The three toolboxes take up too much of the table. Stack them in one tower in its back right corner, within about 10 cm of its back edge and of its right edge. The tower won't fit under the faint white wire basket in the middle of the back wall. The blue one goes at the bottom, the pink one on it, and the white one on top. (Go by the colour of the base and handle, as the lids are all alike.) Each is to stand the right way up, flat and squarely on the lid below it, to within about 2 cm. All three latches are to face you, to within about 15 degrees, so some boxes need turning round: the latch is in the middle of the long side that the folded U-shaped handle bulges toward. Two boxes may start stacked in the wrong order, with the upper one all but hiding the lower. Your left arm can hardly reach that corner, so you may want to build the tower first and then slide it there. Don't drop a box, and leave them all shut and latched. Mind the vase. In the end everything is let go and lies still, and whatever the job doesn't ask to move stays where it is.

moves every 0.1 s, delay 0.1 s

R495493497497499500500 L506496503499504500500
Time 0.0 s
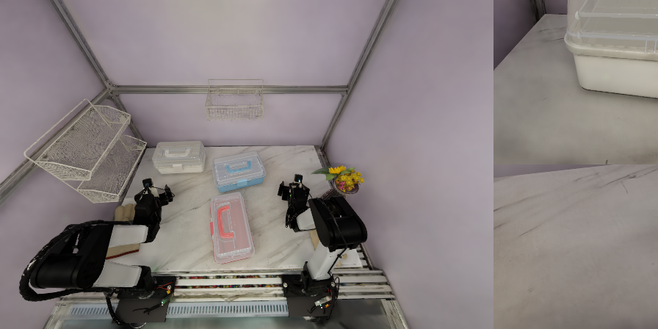C550 R559682376518529594598502480092 L392670362460528587592512538092

R490486493495498500500 L512493506499508500500
R483473489492497500500 L520485511499514500500
R477465487490497500500 L527477516499518500500
R480472487488498500500 L527477516499518500500
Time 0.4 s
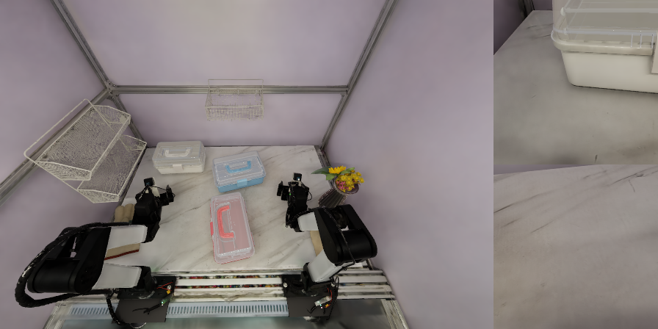C550 R555677373515533593599501483092 L394670363466530589594512532092

R482479484485499499500 L529480516498519500500
R484486480481499498500 L532485514496521500500
R485488480482499498500 L530487513496520500500
R484481480483499498500 L532482513497521500500
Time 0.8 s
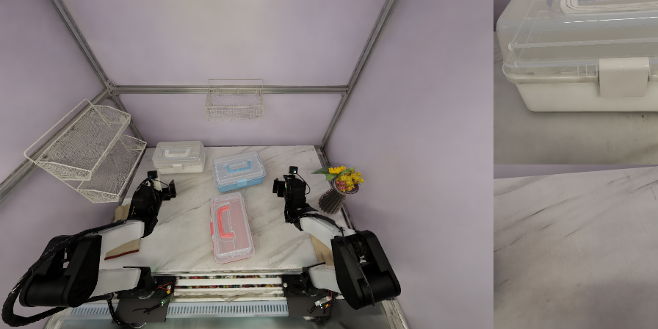C550 R547666370511541590599500488092 L401664368482532593598512516092

R484479478483499498500 L534480514497522501500
R485481479484499498500 L531480512498520501500
R484479476484499498500 L533480512498521501500
R482480473483499497500 L535481512498522500500
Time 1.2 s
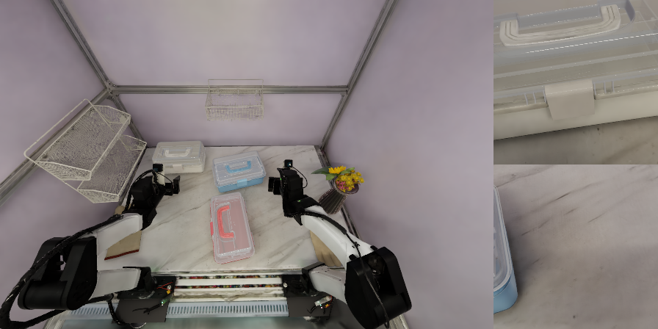C550 R540658366507553585600498493092 L409659372499535594599512497092

R483482474484500497500 L532482511498520500500
R482483472484499498500 L536484512498521500500
R481487469482500497500 L538489512496523500500
R484493472483500497500 L534492511496520500500
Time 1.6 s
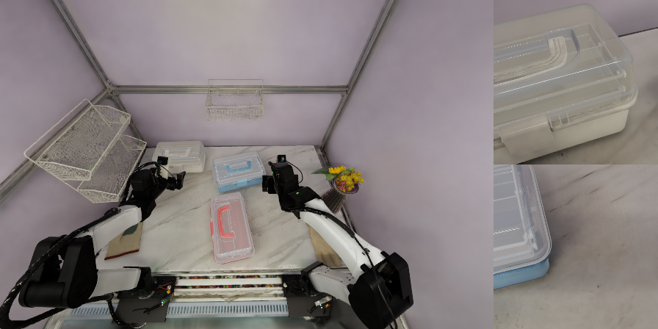C550 R532650360503564577600497498092 L418653377516536592597511479092

R481498470482499496500 L537491512496521500500
R481503467481500496500 L540491512496523500500
R484503471484500496500 L536493510497520500500
R482503470485500497500 L538495510497521500500
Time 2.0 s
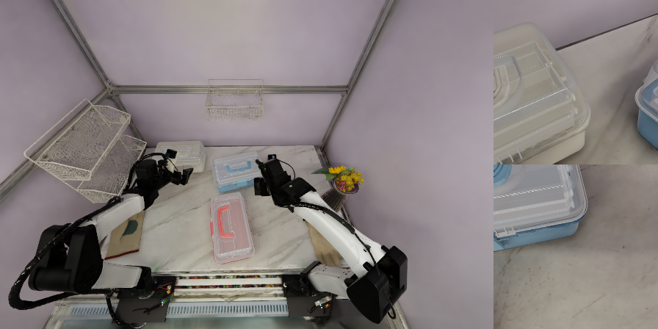C550 R522648352500575566600496504092 L427650382533539586592509461092

R481506468484500497500 L541496510497522500500
R481505471486499497500 L538496511498520500500
R478508471485499497500 L541497511498521500500
R478510469484499498500 L543499510498521500500
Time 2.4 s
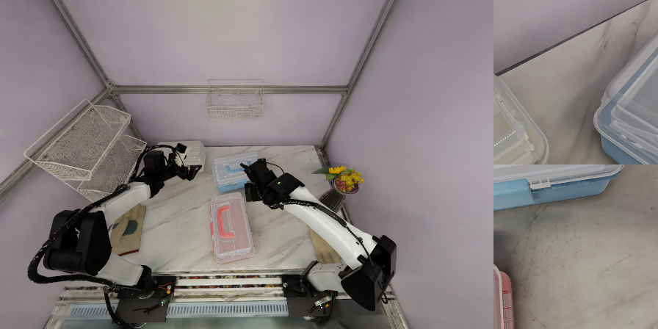C550 R514649344500583556600495507092 L438649386548541578583508445092

R478509471485499498500 L541499510498520500500
R478509469485498499500 L543501510498520499500
R478509469485498498500 L543503510497520499500
R478508469486498499500 L543503511497520499500
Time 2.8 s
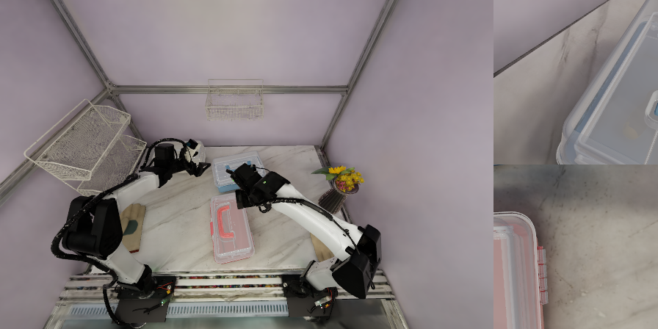C550 R507652337499589545599495511092 L448650390559543568573507432092

R476508469485498498500 L545505510497521499500
R477509469485498498500 L545506509497521499500
R477508470485498498500 L544506508497520499500
R482507473487499498500 L543507506497520500500
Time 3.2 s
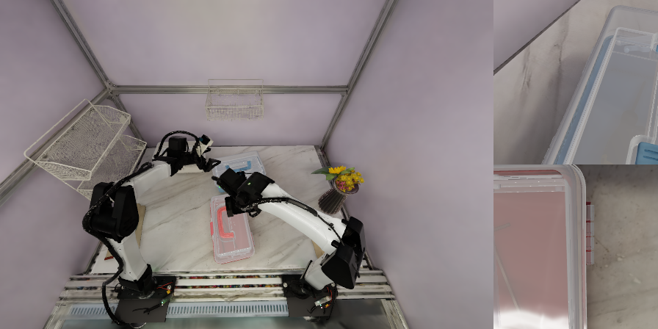C550 R496655328497595532599497517092 L463651397572544554558504419092

R489505478489500498500 L538507504496519500500
R494503483492500498500 L533506503496517499500
R496502486493500498500 L527507500496514499500
R497501488495500498500 L522507498496512499500
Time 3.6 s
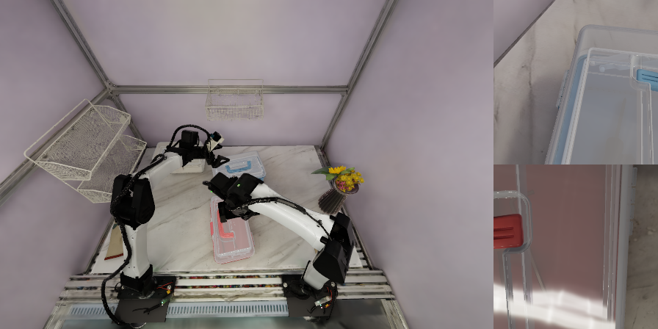C550 R491657323497597523598499518092 L474652401579545542545503411092

R498500491496500498500 L519506497497511499500
R500500493497500497500 L517504497497510499500
R502499495498500497500 L515504497497508499500
R502499496498500497500 L514504497497508499500
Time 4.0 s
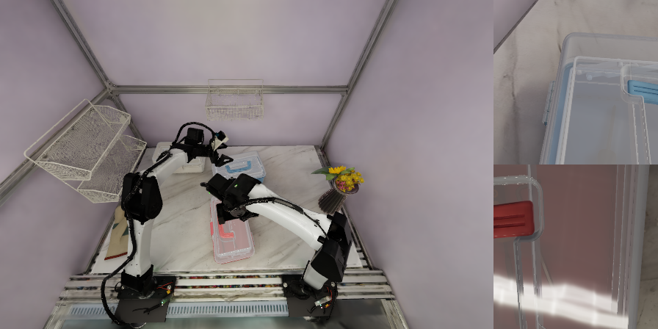C550 R490657321497598520598499519092 L479653403582545535539502408092

R503499496498500498500 L514505497498507499500
R503499496 L513505497498507499500
R502500496 L512506496498507499500
R501500497 L510504496498506499500
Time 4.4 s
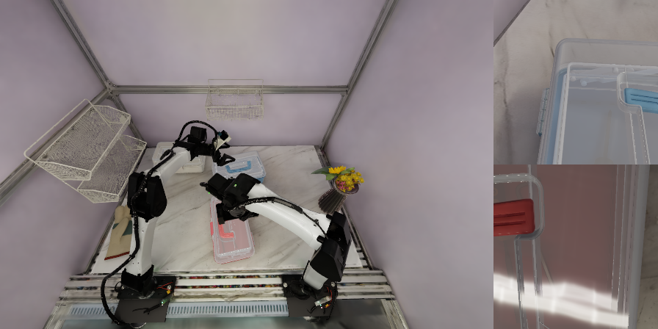C550 R490657321497598520598499519092 L482654404583546531535501406092

L507503495498505499500
L505503495498504499500
L505502495499504499500
L505502496499503499500
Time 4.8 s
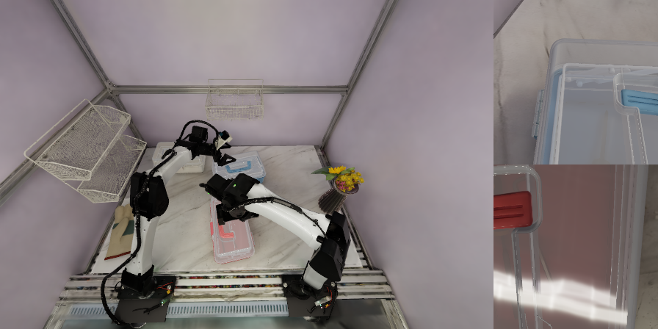C550 R490657320498598519598498519092 L483654403584546529533500406092

L505502496499503499500
L505502497499503499500
L503501498
L502500499
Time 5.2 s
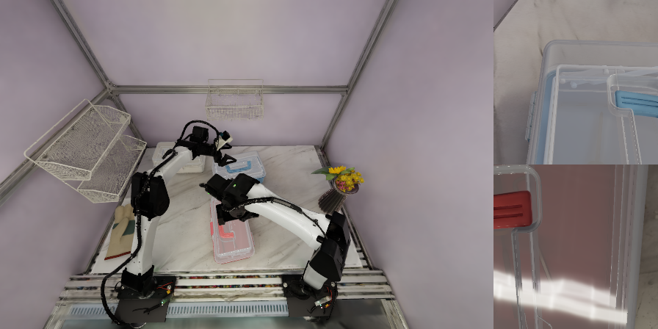C550 R490657320498598519598498519092 L484654403585546527531499405092

hold
hold
hold
hold
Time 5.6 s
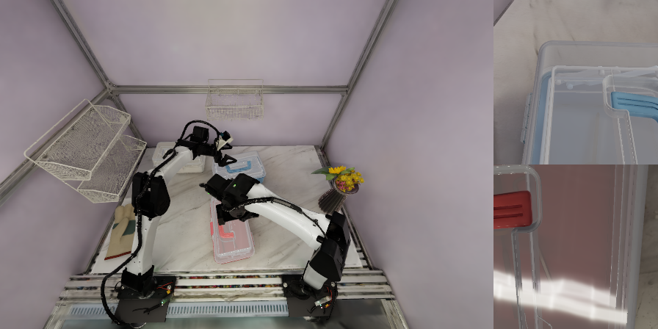C550 R490657320498598519598498519092 L484654402585546526530499405092

R501506501
R501511501
R502516501
R502519501
R501518502
R499516502
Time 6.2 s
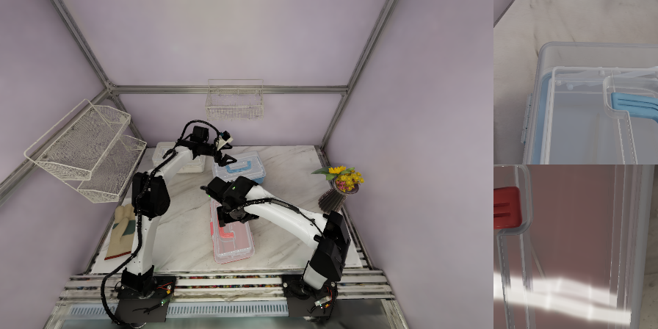C550 R491661320500598518598497519092 L484654402585546526530499405092

R499514502
R499513502
R500513502
R500512502
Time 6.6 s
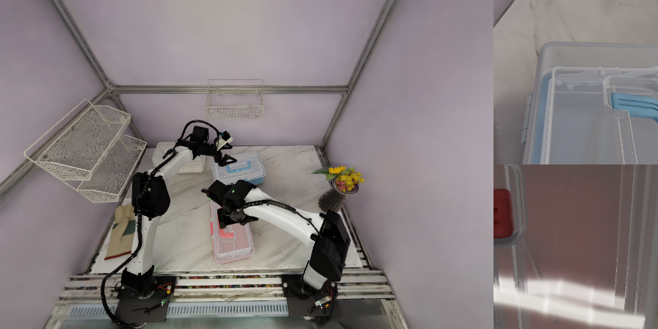C550 R491666320500598518598497519092 L484654402585546526530499405092

R501511502
R500509502
R501506501
R501503501
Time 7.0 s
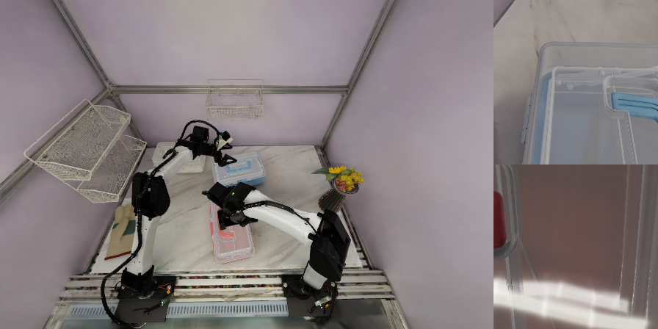C550 R491669320499598518598497519092 L484654402585546526530499405092

R501502501501500500460
R502502500501500500460
R503502500501500500460
R502503501501500500460
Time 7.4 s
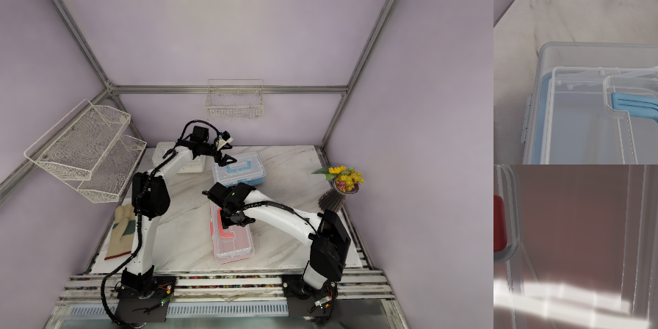C550 R490669320499598518598498518073 L484654402585546526530499405092

R502502501501500500460 L500509501
R502502500500500500460 L501517502
R502496500 L501523502
R502489500 L501528501
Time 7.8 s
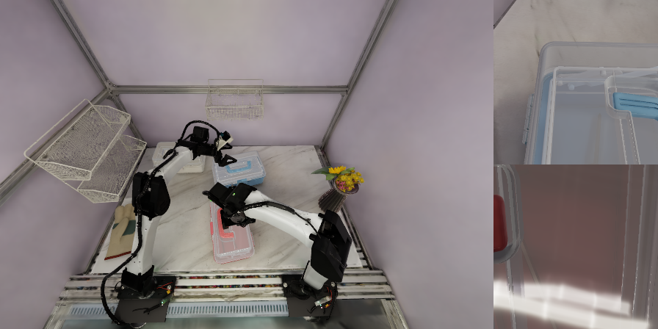C550 R490669320498598519598498518073 L484655403585546526530499405092

R504477500500494499490 L501527500
R506466501500488499490 L501522500
R507460503500482500490 L501516501
R506459505501478503490 L501512501
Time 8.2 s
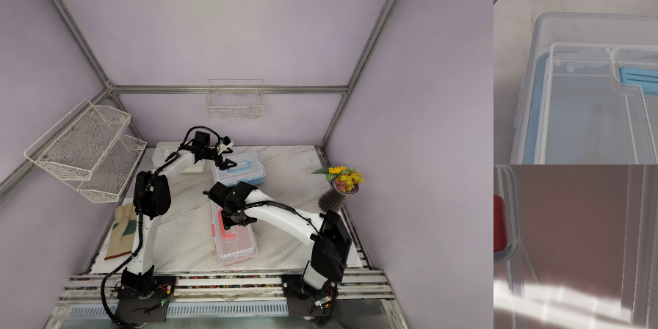C550 R493666319501599517597495524073 L484663403585546526530498405092

R502464506502479505490 L500509501
R500466505503481506490 L500508499
R499467503503484507490 L500508499500500500460
R498468503504486509490 L500508498499500500460
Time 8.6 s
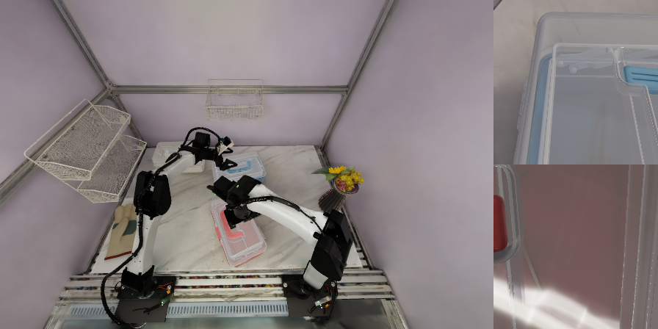C550 R496664320502599513591492541073 L485663403586545526529499404084

R501469502504483509490 L498509500500499501460
R504471502504478510490 L497509501500498501460
R507474501503474509490 L497509501500498502460
R509479499502471508490 L498508500500499502460
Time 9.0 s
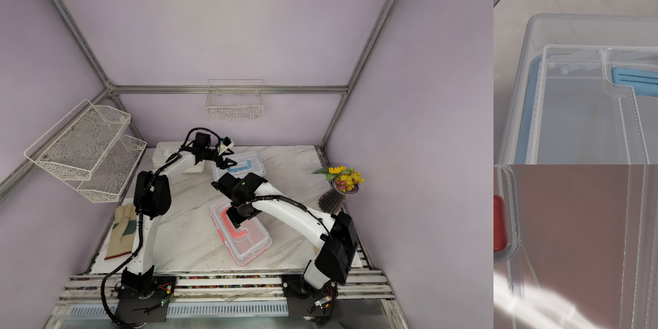C550 R499661321498599514584494555073 L485663403586544526529499404073

R508480499502470507490 L498504500
R507481498502469508490 L498500500
R505480498502469509490 L497487499
R505480498502468509490 L497475498
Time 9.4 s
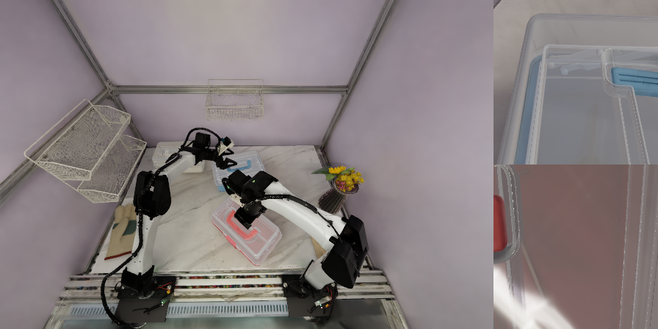C550 R504661321495599511567495574073 L485663403586544526529499404073

R503481498502468509490 L496466496500498502490
R502482497501468509490 L496458493
R501482495501468508490 L496456493501498499490
R500482494500468508490 L497453492501497498490
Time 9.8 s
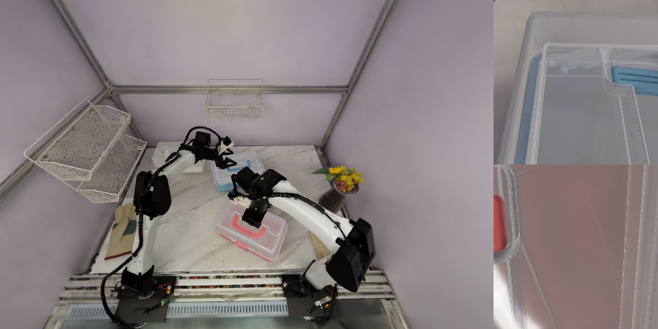C550 R508661322491599508544497590073 L484663402584547526530499405073

R499482492500468508490 L495454487501496498490
R498482491499469508490 L494454482502495498490
R497482491499470508490 L490455470502492497490
R496483491499471508490 L489457461502490496490
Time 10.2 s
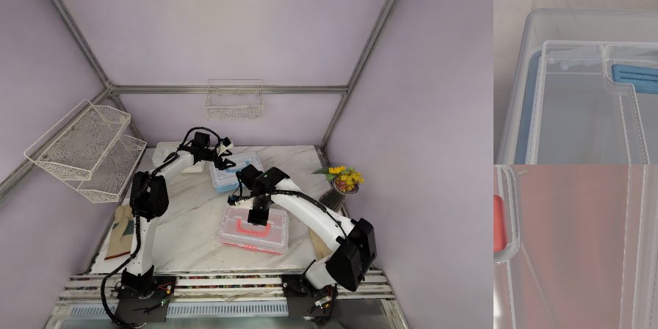C550 R510661322489599504517498598073 L482662399582550528533499406073

R494482491499477507490 L493456466503491495490
R493483492498478507490 L495455466503491493490
R492483492498479507490 L496456467505490492490
R492483492498480507490 L494456465505490492490
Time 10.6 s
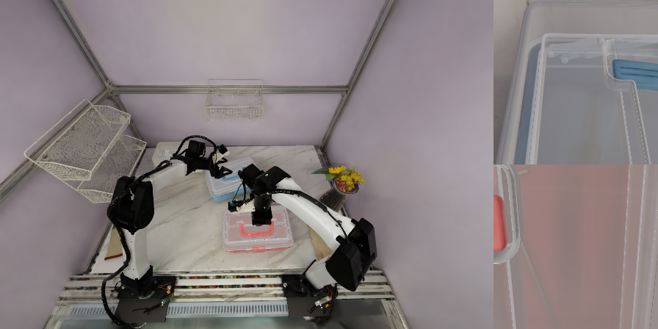C550 R510660322487599501495498600073 L478663388577553535541499409073

R491484493497480507490 L493456462504489492490
R491485494497480506490 L495457464505489492490
R491485494497480506490 L495457467506489491490
R492485494497485506490 L499456480506492491490
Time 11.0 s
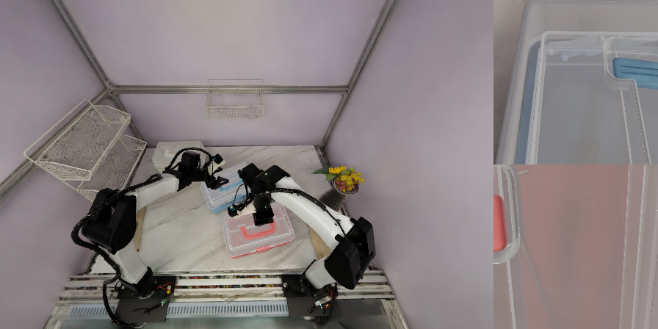C550 R510660321487599498476498597073 L473663374572554542551500414073

R493485493497487505490 L500457486506493490490
R493486492496488505490 L501458489507493490490
R494486492496488505490 L499458486507493491490
R494487492496489505490 L500459487506494491490
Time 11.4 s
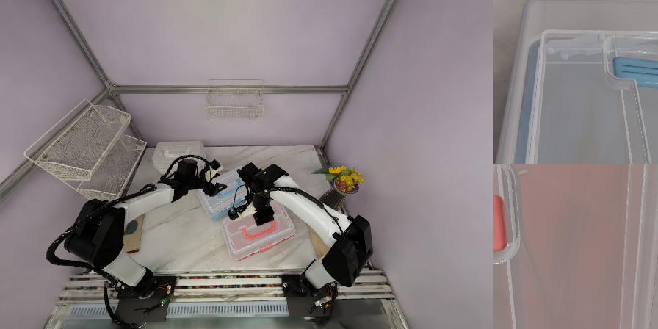C550 R509660322487599497466498594073 L471663368570554547556500417073

R494486492496490505490 L502459490507496491490
R494486492496492505490 L503459493507497490490
R494486492496494505490 L505459496507497490490
R494488492496495505490 L506461498507498490490
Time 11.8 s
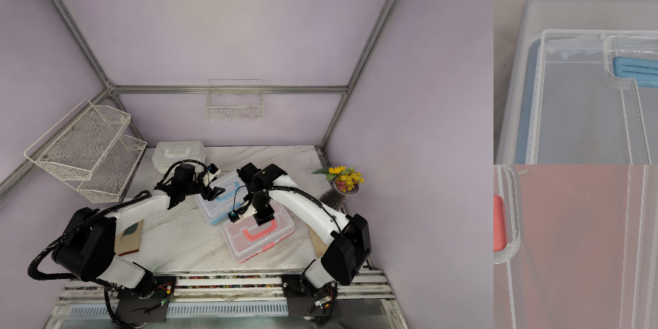C550 R509661322487599495457498590073 L469663363566555550560500420073

R494491492496495504490 L507463499507499490490
R495494492496496504490 L506466499507499490490
R495496492496496504490 L506467499507499491490
R495495492496497504490 L507467499507500491490
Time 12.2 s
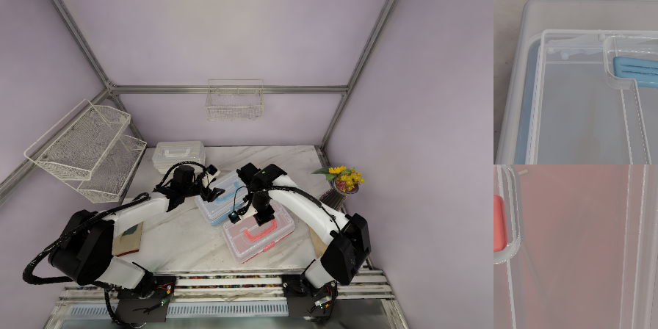C550 R509661322487599495454498589073 L469663362566555552562500421073

R495494492496498504490 L507467500507500491490
R495492492496499504490 L508467500507501492490
R495492492495499504490 L508467500506501492490
R496492491495499504490 L508467500506501492490
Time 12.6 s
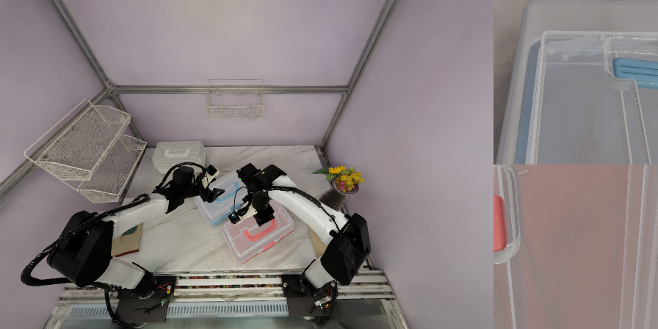C550 R509662322487599495452498588073 L468663361566554553563500422073

R496492491495499504490 L507467501506501492490
R497492492496499503490 L507468502507501492490
R498492493497499502490 L506469505507501493490
R499493496 L506473506508502494490
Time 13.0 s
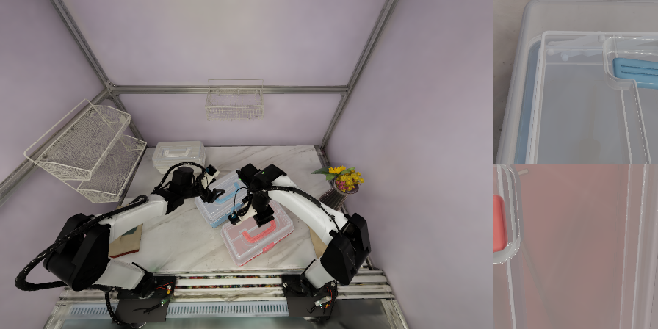C550 R508662320485599492452500587073 L469661360566553553563498423073

R499494499 L506479506507502495490
R499497500 L505483506506502496490
L503486506505501497490
L502489505504501498490
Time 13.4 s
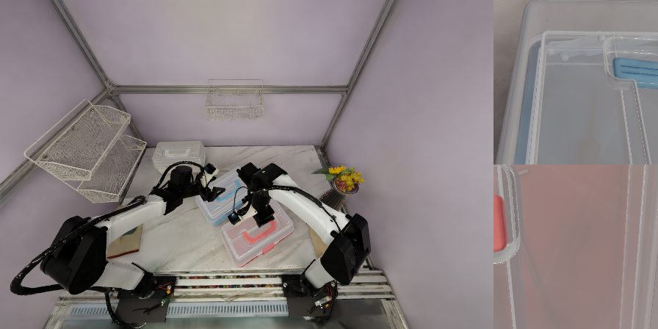C550 R507660319484598491451500587073 L470658360569549554562498422073

L501492504
L501494504
L500496503
L500498502
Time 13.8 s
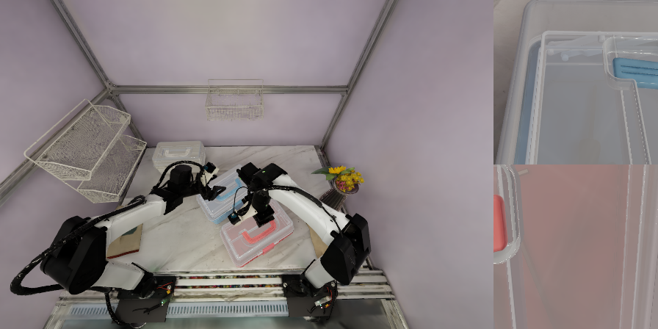C550 R507660319484598491451500587073 L471656361570546554561499421073

hold
hold
L499502500
L499502500
L500502500
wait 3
L499502500
R500505501 L499508500
